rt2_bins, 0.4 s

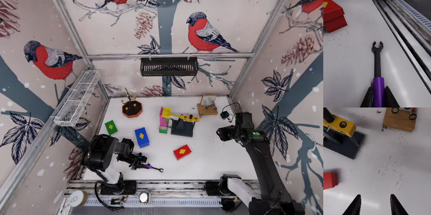R 256 -294 215, 55 14 -82, 26 -97 1, 40. L 121 145 14, -22 -83 -52, -97 26 0, 15. Camera -121 34 899, 64 2 -77, 1 -100 -2

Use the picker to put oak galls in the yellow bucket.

0 128 128 128 128 128 128 142 126 129 130 129 133 128 255
